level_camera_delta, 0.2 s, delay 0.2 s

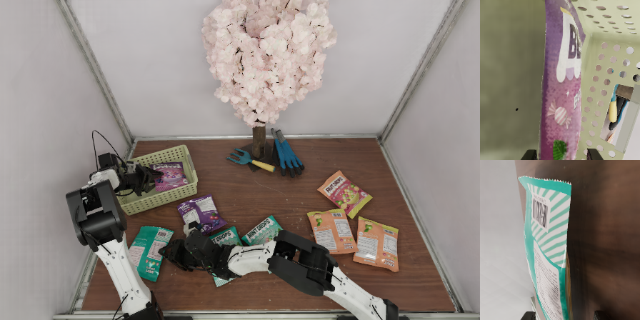R -259 855 324, -88 42 22, 40 91 -10, 40. L -330 821 607, 63 56 54, 39 -83 41, 34. Camera 882, -2 76 64, 100 2 0

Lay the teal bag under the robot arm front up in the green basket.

R475520504497500493501 L488523486474500529501
